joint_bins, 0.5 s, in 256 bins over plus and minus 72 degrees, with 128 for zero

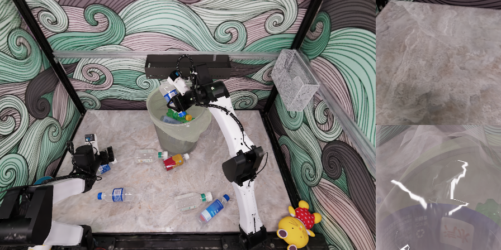R joints 23 128 148 -65 -29 -13, 473 -16 329, 40 69 -61, 79 -59 -15, 55. L joints 3 82 26 28 -7 -3, 384 335 112, 88 15 -46, 16 -99 -1, 94. Camera -128 -64 881, 65 -1 -76, -1 -100 1

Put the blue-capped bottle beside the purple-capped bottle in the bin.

130 136 117 133 128 140 39 128 128 128 128 128 128 255
